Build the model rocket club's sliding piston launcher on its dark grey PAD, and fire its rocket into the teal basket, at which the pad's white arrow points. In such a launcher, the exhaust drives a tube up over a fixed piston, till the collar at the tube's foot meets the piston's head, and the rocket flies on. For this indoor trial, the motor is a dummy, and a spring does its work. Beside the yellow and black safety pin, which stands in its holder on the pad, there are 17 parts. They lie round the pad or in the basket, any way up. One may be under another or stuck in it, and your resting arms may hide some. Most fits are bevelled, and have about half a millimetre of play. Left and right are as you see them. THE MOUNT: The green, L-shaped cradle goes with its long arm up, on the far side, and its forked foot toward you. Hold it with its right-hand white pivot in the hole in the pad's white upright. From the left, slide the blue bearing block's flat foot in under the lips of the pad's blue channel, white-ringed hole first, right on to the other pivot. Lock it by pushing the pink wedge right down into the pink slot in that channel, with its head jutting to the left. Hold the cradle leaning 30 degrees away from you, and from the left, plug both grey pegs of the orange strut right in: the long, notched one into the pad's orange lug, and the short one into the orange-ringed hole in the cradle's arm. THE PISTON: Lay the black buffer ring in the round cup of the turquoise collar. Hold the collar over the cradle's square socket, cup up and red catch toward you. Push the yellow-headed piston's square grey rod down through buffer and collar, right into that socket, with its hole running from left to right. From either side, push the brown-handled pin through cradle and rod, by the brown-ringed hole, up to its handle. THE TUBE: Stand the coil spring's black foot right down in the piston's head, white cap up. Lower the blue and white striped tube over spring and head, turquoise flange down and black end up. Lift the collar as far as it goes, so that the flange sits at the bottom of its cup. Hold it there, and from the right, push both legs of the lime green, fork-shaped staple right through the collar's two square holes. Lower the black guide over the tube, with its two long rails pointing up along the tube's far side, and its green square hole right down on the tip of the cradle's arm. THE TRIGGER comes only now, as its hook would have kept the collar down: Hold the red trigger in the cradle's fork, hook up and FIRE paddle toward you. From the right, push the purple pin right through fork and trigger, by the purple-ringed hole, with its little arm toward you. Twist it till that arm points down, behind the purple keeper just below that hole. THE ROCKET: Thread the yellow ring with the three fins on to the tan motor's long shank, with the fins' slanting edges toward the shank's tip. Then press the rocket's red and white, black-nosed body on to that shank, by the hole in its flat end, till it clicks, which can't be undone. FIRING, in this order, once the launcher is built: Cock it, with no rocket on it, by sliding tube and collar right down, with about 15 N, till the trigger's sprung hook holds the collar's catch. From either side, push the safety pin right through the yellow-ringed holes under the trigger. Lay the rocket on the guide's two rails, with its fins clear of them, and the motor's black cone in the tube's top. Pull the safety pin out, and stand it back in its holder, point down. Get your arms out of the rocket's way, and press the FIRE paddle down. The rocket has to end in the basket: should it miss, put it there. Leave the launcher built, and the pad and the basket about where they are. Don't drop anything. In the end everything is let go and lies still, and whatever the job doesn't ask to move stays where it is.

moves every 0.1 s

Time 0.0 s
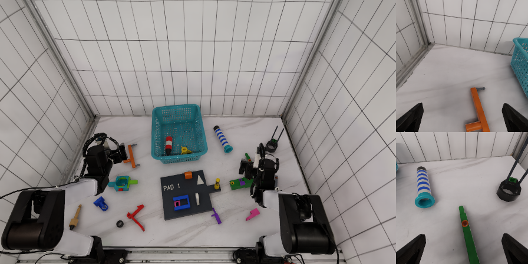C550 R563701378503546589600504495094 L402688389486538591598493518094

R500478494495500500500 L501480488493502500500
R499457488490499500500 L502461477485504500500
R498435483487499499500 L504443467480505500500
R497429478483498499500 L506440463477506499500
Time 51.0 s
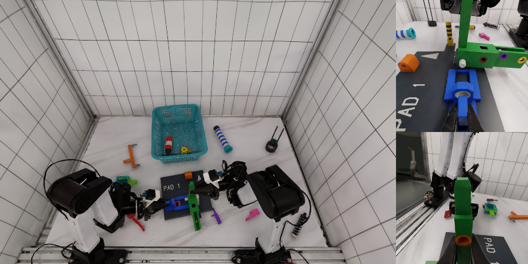C550 R493684333402501479479489597015 L471711332594529519519500402010

L506499501
L508498502
L508498503
L508498503501501499492
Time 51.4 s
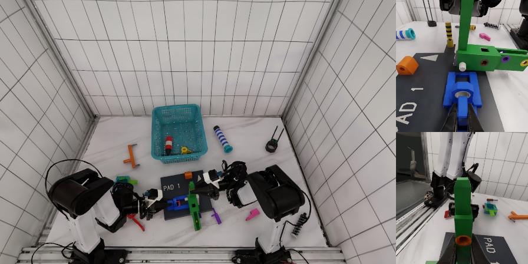C550 R493684333402501479479489597015 L474711332594529519520500402010

L508497503
L506497502
L506497502
L508497502
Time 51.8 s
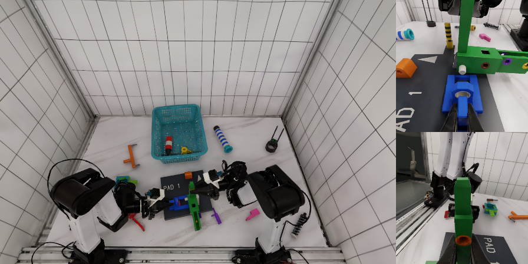C550 R493684333402501479479489597015 L475711333594529518519500402010

L508497503
L509497503
L509497502
L509497502
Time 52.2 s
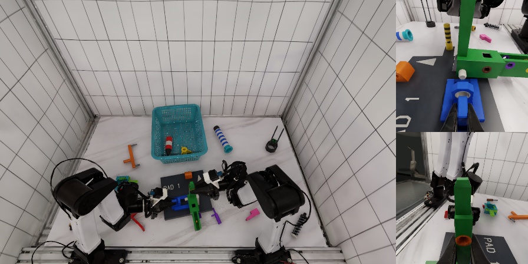C550 R493684333402501479479489597015 L478711333594529518519500402010

L509497503
L509497503
L508497502
L508497502
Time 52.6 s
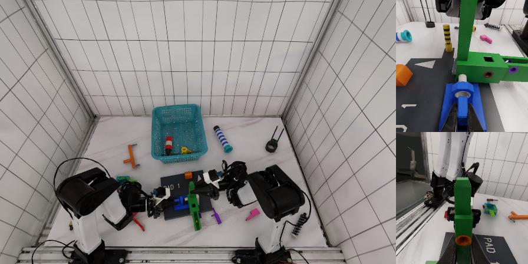C550 R493684333402501479479489597015 L481711334594529518519500402010

L509497503
L509497503
L509496503
L509496503
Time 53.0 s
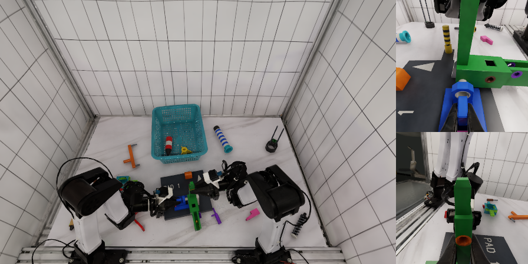C550 R493684333402501479479489597015 L483711334594529518519500402010

L508497502
L509496503
L510496503
L509496503
